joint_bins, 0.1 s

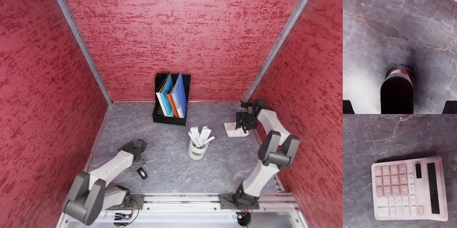R joints -17 110 92 -50 -8 -13, 399 -413 108, 39 3 -92, -4 -100 -5, 66. L joints -21 72 33 -43 -18 -60, 175 257 19, 23 25 -94, 66 -75 -3, 31. Camera -103 61 880, 63 -1 -77, 0 -100 1

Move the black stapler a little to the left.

128 128 128 127 129 128 234 128 128 128 128 128 128 0
